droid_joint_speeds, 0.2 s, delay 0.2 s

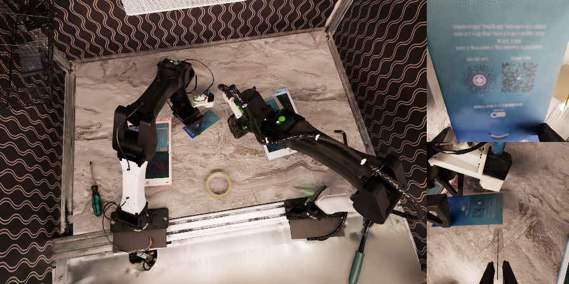R joints 44 86 65 -32 0 14, 291 -34 161, 44 41 -80, 52 -84 -15, 10. L joints -23 130 109 -88 23 36, 310 102 74, -44 -23 -87, -71 -51 49, 75. Camera -25 36 918, 31 -1 -95, -7 -100 -2

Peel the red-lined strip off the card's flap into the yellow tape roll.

[0.36, -0.13, -0.04, -0.19, 0.19, 0.21, 0.97, 0.01, 0.01, 0.01, -0.01, 0.00, 0.01, 0.33]
